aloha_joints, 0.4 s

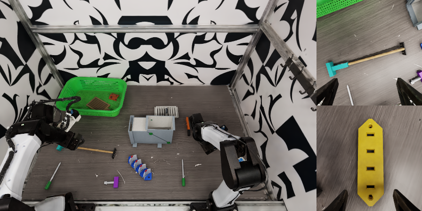R joints 11 95 52 -40 30 76, 304 -333 39, 20 -47 -86, -92 -38 -1, 66. L joints 9 69 63 -62 13 33, 265 305 174, 38 -18 -91, -43 -90 0, 88. Camera -108 -57 884, 62 -1 -79, -1 -100 1
[0.159, 1.211, 1.105, -1.074, 0.233, 0.568, 0.98, 0.183, 1.661, 0.914, -0.690, 0.519, 1.326, 0.73]

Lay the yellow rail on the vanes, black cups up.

[0.159, 1.211, 1.105, -1.074, 0.233, 0.568, 0.98, 0.164, 1.719, 0.894, -0.623, 0.503, 1.305, 0.74]
